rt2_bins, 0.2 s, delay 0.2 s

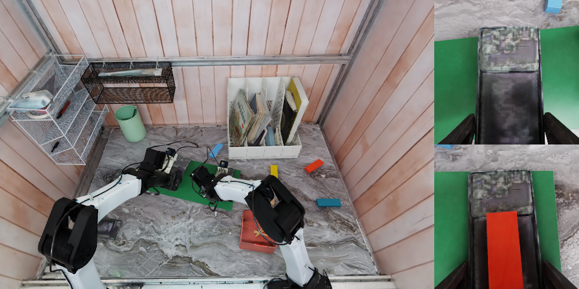R 388 -93 19, 51 -19 -84, -36 -93 0, 77. L 430 107 78, 50 -25 -83, -45 -89 0, 75. Camera -77 -55 889, 63 -4 -78, -9 -100 -2

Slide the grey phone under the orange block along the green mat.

0 128 128 128 128 128 128 90 128 128 128 128 128 128 92
